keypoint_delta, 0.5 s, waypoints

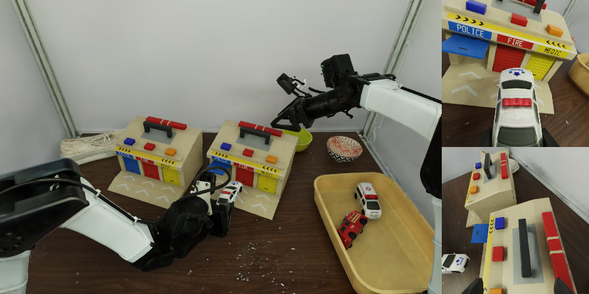R 162 430 658, -78 55 30, 44 14 89, 59. L 8 575 476, 51 31 80, 85 -29 -44, 39. Camera 669, 0 63 78, 100 0 0

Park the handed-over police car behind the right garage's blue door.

R487508511522535495522515507 L474522519436530528499497493
